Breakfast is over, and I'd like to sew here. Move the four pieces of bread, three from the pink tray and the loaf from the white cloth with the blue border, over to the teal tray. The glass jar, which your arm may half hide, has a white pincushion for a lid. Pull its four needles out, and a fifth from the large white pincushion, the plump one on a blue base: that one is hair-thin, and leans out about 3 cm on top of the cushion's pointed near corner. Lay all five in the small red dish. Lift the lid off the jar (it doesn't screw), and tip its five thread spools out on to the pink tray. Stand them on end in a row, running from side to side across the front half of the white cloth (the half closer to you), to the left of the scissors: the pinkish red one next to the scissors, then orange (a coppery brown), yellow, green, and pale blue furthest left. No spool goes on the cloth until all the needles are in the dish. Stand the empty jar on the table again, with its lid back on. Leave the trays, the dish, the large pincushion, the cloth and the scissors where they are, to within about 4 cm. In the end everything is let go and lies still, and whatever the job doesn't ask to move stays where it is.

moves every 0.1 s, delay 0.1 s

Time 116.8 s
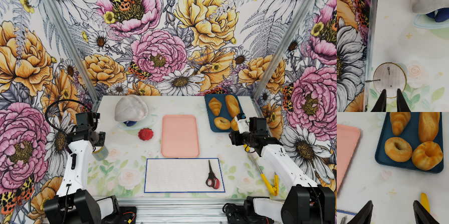C550 R583687371487576563598501519059 L407677359474584548596528504016

L497493506508501501500
L499493506507501501500
L500492505507501500500
L500492505507501500500
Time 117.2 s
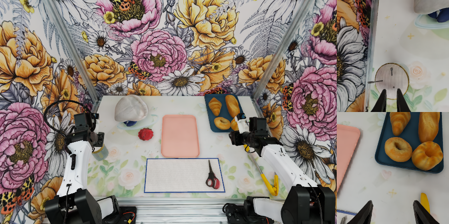C550 R583687371487576563598501519059 L406677359474583549596528503016

L500492505507500500500
L500493504506500501500
L500495503504500501500
L500498502
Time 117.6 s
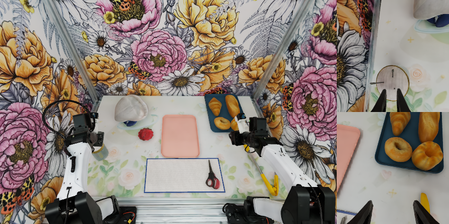C550 R583687371487576563598501519059 L406675360473580553596529505016

hold
hold
hold
hold
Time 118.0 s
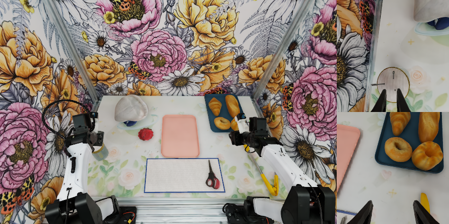C550 R583687371487576563598501519059 L406675360473580554596529505016

L500508504
L500515508499501500500
L497520511
L494521513499500499500
L493519515
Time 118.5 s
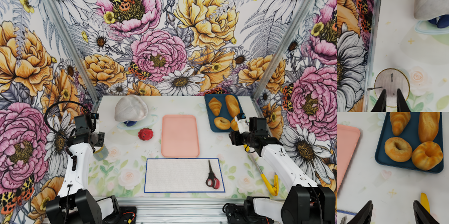C550 R583687371487576563598501519059 L406680362474581553596528504016

L493517516
L494511512
L495506507
L497502504
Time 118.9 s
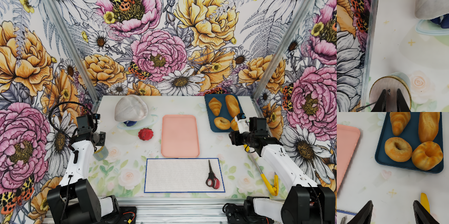C550 R583687371487576563598501519059 L405684365474580554596528504016

L497502502
L498503501500500501495
L498503501499500500495
L499503500499500500493
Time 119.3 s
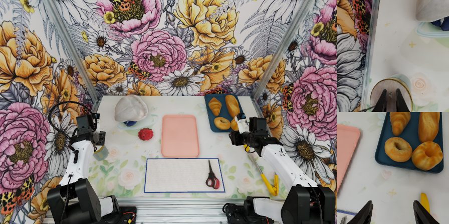C550 R583687371487576563598501519059 L404684366474580555596528505011

L499502500499499500494
L499500500500500500495
hold
hold
